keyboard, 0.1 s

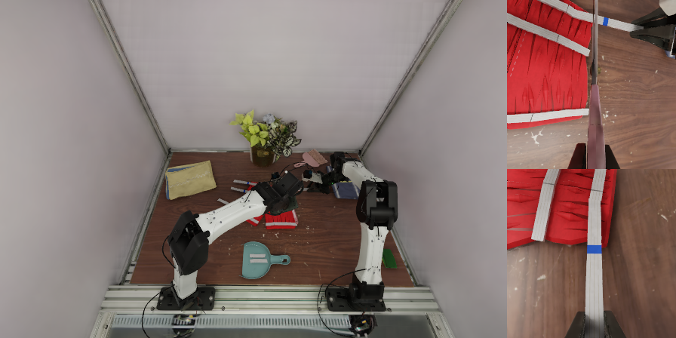R 276 842 555, -60 79 8, 11 -1 99, 12. L 135 718 400, 36 85 39, 91 -42 6, 9. Camera 895, 0 78 63, 100 0 0

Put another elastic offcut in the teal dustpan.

R> a2 r4 w4 q1 l2 x5 L> d13 f6 s1 x9
